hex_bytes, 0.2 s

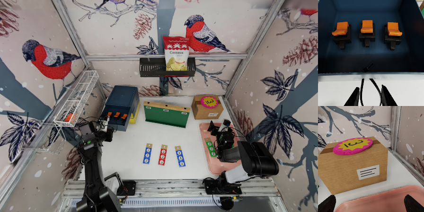R 409 772 482, 19 15 97, 97 9 -21, 96. L -307 703 397, 11 65 75, 99 0 -15, 28. Camera 899, -1 77 64, 100 1 0

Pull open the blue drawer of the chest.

8008008008008008000007F97EF7E481380A7FAD23
